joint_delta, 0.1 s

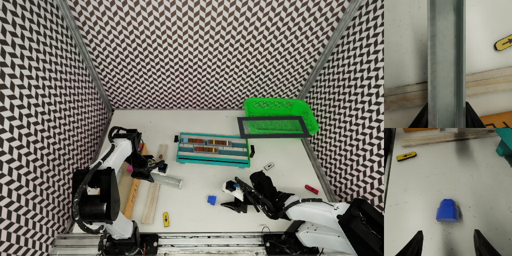R joints 38 68 12 17 -30 -23, 163 -65 65, 20 81 -55, 97 -25 -1, 55. L joints 1 90 62 -67 24 106, 243 241 103, -10 -40 -91, -96 26 -1, 36. Camera -129 80 883, 63 -1 -77, -1 -100 1

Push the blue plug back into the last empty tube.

R519541458650524547501 L500500500500500500488
